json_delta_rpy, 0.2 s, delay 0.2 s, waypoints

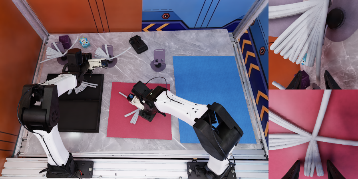R 256 -40 21, 4 8 -100, 86 -50 0, 48. L 547 266 64, 81 -10 -58, -58 -3 -81, 42. Camera 18 4 863, 40 3 -92, 1 -100 -2

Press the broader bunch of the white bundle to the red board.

{"right": {"position": {"x": 5.6, "y": 5.8, "z": 32.8}, "rotation": {"roll": 3.7, "pitch": -3.7, "yaw": -0.1}, "grip": 0.52}, "left": {"position": {"x": -46.9, "y": 4.2, "z": 28.0}, "rotation": {"roll": -0.3, "pitch": 0.3, "yaw": 0.6}}}
